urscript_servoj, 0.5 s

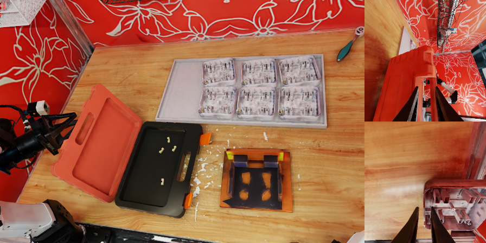R joints -34 98 56 -49 0 -27, 227 -461 27, -1 0 -100, -14 -99 0, 24. L joints 44 70 36 -44 82 -3, 250 309 195, 70 -71 -13, -1 -19 98, 32. Camera -92 -191 705, 53 32 -79, 19 -95 -26
servoj([-0.5892, 1.7042, 0.9767, -0.8487, 0.0019, -0.4783]) # right
rq_move(190) # right
servoj([0.7659, 1.2169, 0.6274, -0.7715, 1.4319, -0.0607]) # left
rq_move(168) # left

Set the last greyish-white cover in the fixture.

servoj([-0.5846, 1.7088, 0.9767, -0.8466, 0.0019, -0.4733]) # right
rq_move(228) # right
rq_move(167) # left
